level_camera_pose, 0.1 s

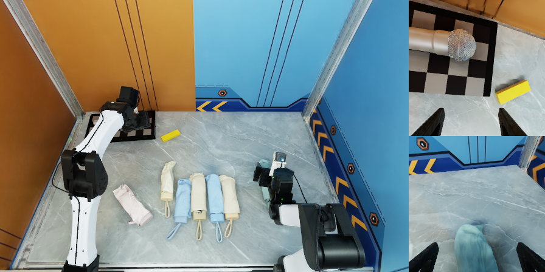R 273 804 488, 9 38 92, 99 4 -12, 95. L -267 774 676, 5 87 49, 96 -18 21, 64. Camera 889, 1 78 62, 100 -1 0
R568701372509538592599504488095 L433694419505587549596482521064

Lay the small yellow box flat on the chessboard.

L441693419508586550597505475064
